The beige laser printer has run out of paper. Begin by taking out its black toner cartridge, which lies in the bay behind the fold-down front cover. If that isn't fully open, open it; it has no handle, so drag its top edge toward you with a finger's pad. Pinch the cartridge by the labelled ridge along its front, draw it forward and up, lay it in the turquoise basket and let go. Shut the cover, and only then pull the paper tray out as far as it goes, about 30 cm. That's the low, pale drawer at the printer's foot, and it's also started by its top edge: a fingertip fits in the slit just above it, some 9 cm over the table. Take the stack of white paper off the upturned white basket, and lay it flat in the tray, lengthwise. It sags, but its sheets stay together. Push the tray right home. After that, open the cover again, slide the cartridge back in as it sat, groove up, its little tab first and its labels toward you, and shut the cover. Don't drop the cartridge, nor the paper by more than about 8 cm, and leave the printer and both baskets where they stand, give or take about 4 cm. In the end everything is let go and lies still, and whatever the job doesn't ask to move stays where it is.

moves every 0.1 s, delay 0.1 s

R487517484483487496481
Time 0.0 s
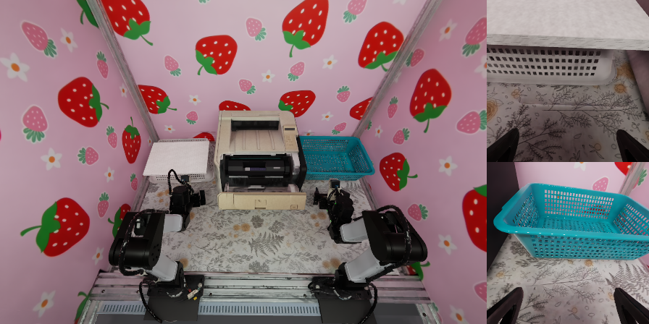C550 R597700376514529595599486489095 L439709378497554584600498505095

R473535468465474492481
R467496467468465487490
R466456473476461486500
R465428479483461485500
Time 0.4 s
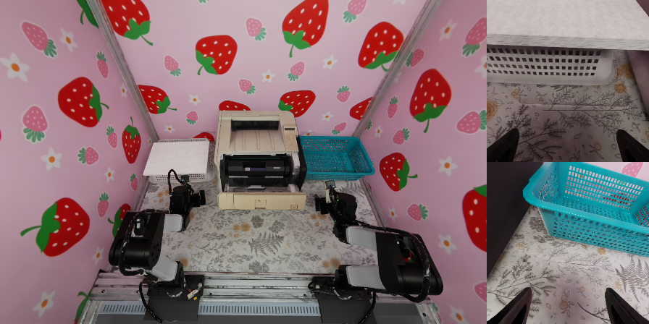C550 R591699370499546589597478513077 L439709378497554584600498505095

R464426478484462485500
R457442480482464482500
R453452483482466480500
R439459492487468477500
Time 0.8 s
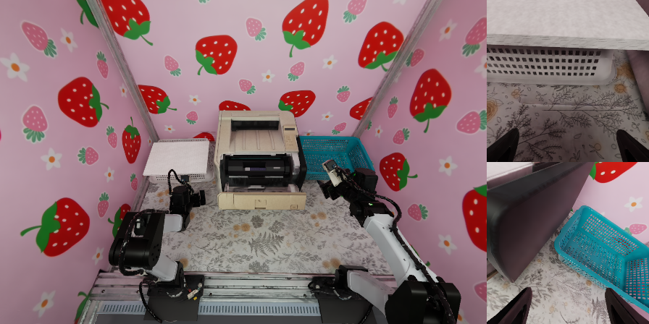C550 R582666371479551583582463544077 L439709378497554584600498505095

R433463500492470474500
R427478503497474472500
R427487506501479471500
R427499501505482471500
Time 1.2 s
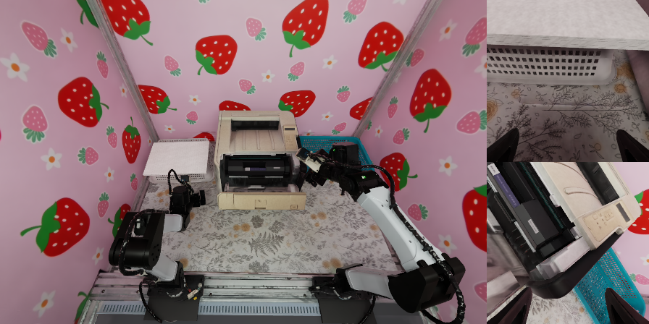C550 R556652373464561570551449570077 L439709378497554584600498505095

R426502499509484472500
R431506494511486475500
R434506491512487478500
R451503493510491484500
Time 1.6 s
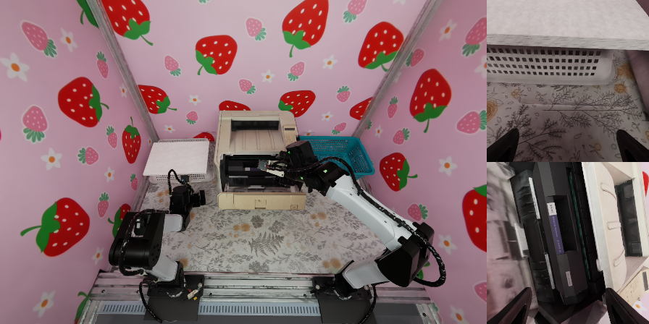C550 R528656371464568564516437576077 L439709378497554584600498505095

R463498497509494489500
R483492503507498495500
R494488506506501498500
R500487507505502500500
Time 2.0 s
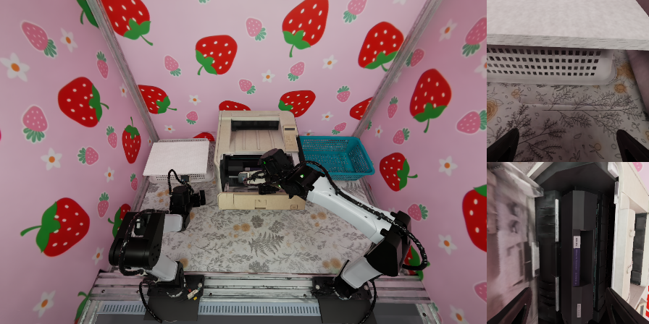C550 R515660368466569564500432574077 L439709378497554584600498505095

R499488506504502501500
R499488506504502501500
R498488506503501502500
R498490505503501502500
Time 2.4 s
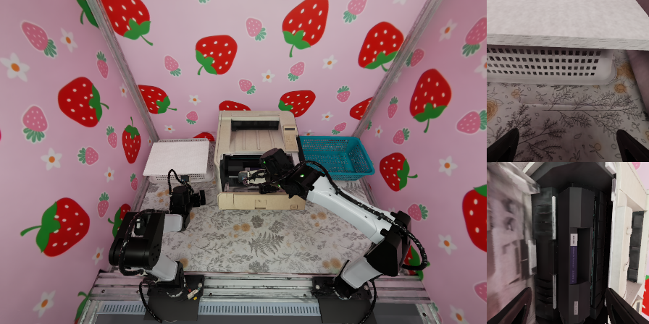C550 R516659368468568565501431572077 L439709378497554584600498505095

R499495503
hold
hold
hold
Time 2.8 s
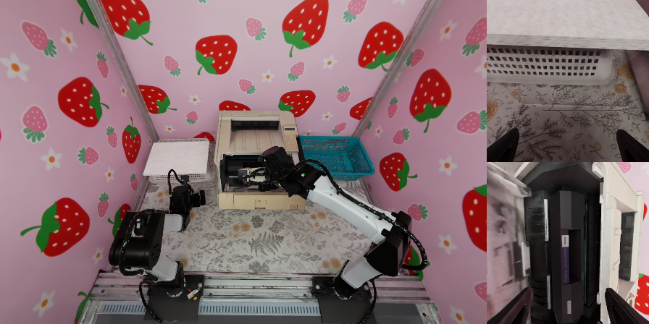C550 R515656369467566567502429571077 L439709378497554584600498505095

hold
R496504508502498501500
R492507517505497503500
R494522523504497502500
R499538526501497500500
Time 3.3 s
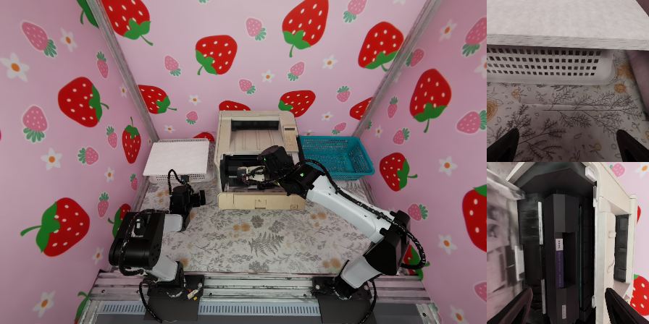C550 R514656372466563570503427568077 L439709378497554584600498505095

R501541524
R500535521499497499500
R497526518499497500500
R496522517499497501500
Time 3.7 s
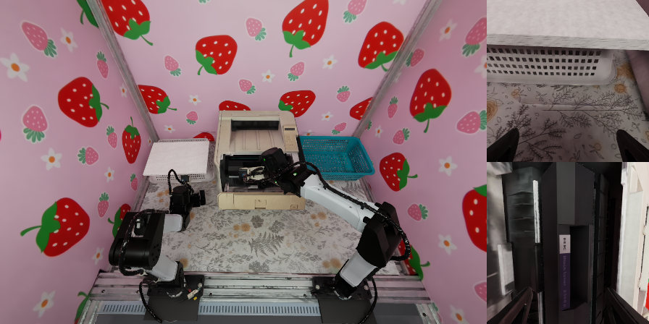C550 R516668381468564570501427568077 L439709378497554584600498505095

R498523513496497501500
R499524510493497500500
R501524503489498500500
R501523499487498499500
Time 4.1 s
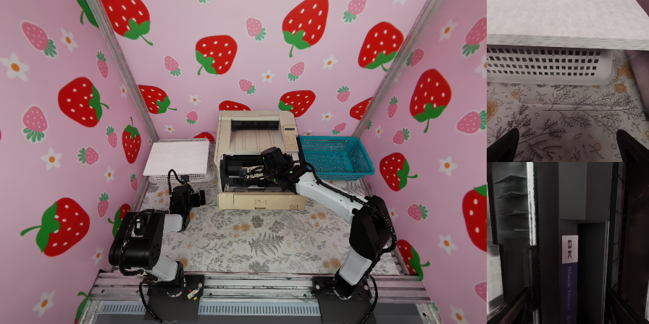C550 R516675386468567567500429570077 L439709378497554584600498505095

R500518487483497499500
R501516476479497499500
R502518465475496498500
R503523457471496496500
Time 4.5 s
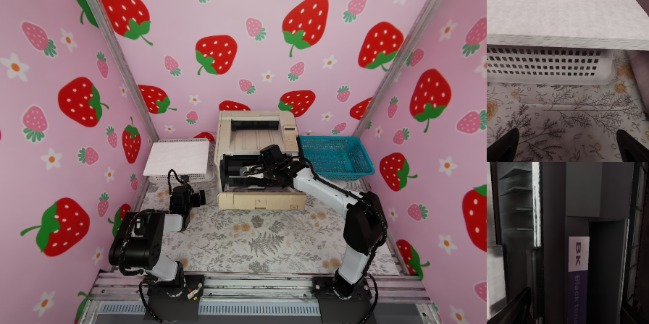C550 R516677386468573561500436577077 L439709378497554584600498505095

R506526449465496495500
R508529442460496493500
R506522448460497495492
R504515455461497496492
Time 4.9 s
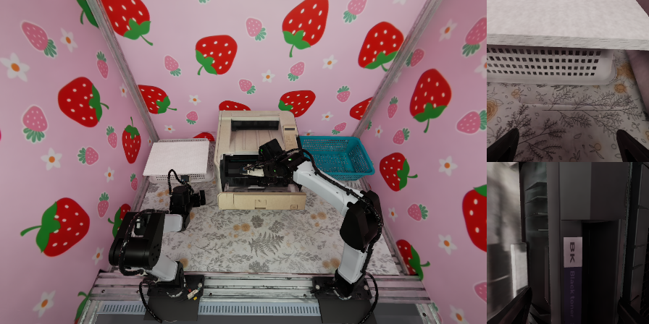C550 R516676382467582547500450586075 L439709378497554584600498505095

R504513463467498497485
R504512470472498497489
R505511475478498498494
R505510480481499499500
